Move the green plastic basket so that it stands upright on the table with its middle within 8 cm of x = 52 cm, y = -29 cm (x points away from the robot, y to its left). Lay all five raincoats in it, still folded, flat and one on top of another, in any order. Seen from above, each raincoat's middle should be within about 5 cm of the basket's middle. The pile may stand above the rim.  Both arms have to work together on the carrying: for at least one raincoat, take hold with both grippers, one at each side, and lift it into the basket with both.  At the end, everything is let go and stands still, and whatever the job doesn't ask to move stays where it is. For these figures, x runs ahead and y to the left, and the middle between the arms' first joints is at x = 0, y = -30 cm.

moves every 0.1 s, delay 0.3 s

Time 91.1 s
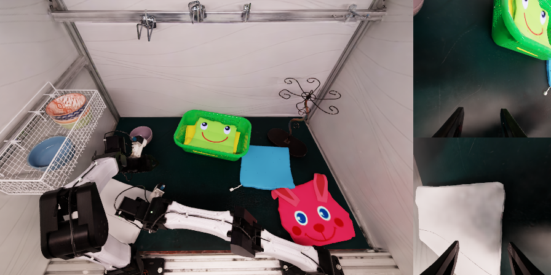C549 R435685314459582539580554472068 L440672360546574548588456484046

R498489500
R499494500
hold
R500503500
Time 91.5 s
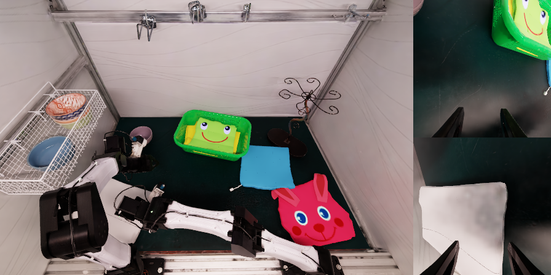C549 R434683314457581540579555472068 L440672360546574548588456484046

R500504500
R500504500
R500503500
R500503500
R500503500
R501504500
R501505500
R501506499
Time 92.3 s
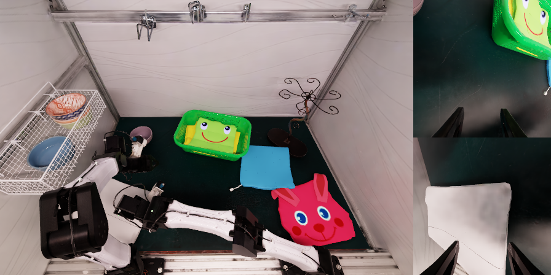C549 R434681314456580540578556473068 L440672360546574548588456484046

R501506499
R501507497
R500507494500501499500
R499508492
R499509490500502499500
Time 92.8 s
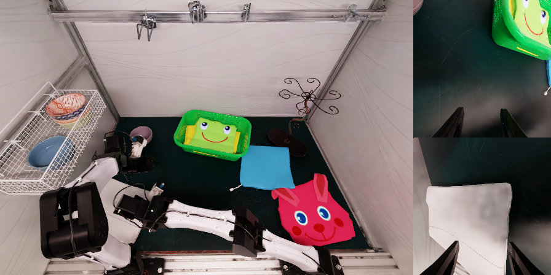C549 R434680314456580540578557473068 L440673360546575548588455484046

R500512491500503499500
R501513493500504499500
R502516496500504499500
R502517497500504498500
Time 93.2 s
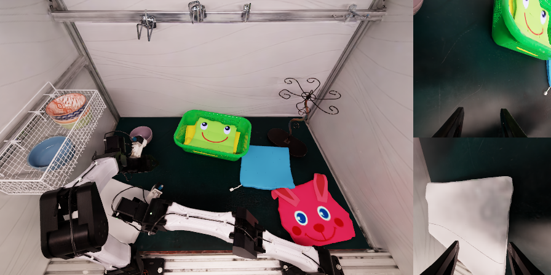C549 R433680312455580539578557473068 L440673360546575548588455484046

R502517499500504499500
R500514501501503500500
R501517502501503500500
R501517502
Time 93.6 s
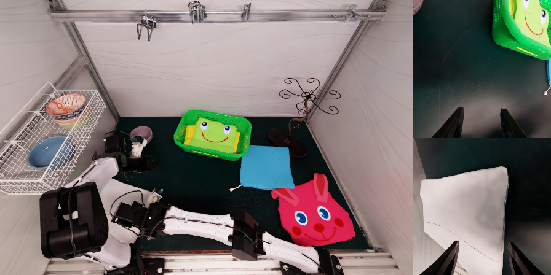C549 R433682309456581539578556472068 L440673360546575548588455484046

R500514502501503501500
R498508502501503502500
R497506503501503502500
R498507502501502502500
